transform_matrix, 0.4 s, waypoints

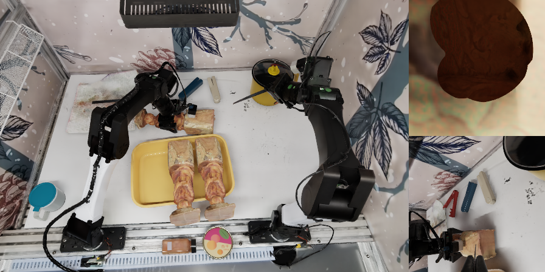R 407 -282 259, 68 44 -58, -19 -67 -72, 1. L 437 41 25, -5 -31 -95, -99 15 1, 76. Camera -129 -45 883, 50 -3 -86, -4 -100 1
right matrix: 0.706 -0.186 0.683 0.407 -0.602 -0.667 0.440 -0.282 0.373 -0.722 -0.583 0.259; gripper: 0.001
left matrix: -0.144 -0.988 -0.053 0.437 -0.939 0.153 -0.307 0.041 0.311 0.005 -0.950 0.025; gripper: 0.076

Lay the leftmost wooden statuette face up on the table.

right matrix: 0.707 -0.185 0.682 0.407 -0.600 -0.667 0.442 -0.282 0.373 -0.722 -0.583 0.259; gripper: 0.000
left matrix: -0.150 -0.987 -0.052 0.434 -0.938 0.159 -0.309 0.041 0.313 0.002 -0.950 0.028; gripper: 0.035
